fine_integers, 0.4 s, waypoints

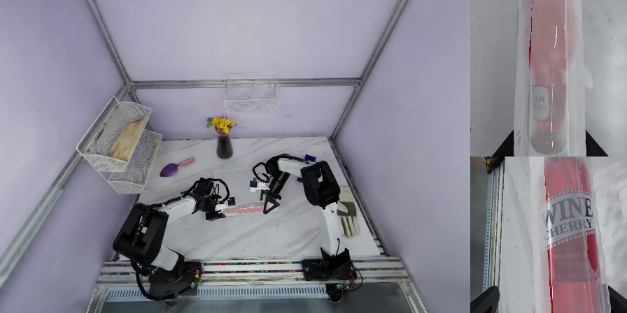R 252 -71 46, -60 49 -63, 73 2 -68, 92. L 245 122 31, 17 -52 -84, -99 -9 -14, 52. Camera -146 61 888, 65 0 -76, -2 -100 -1
25227,-7118,4583,-17357,-14454,2053,9192,24541,12197,3149,20109,-19105,7224,5239

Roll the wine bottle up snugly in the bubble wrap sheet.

27366,-7688,8649,-18468,-16137,-937,9327,23379,11806,3502,19088,-18595,4491,4090
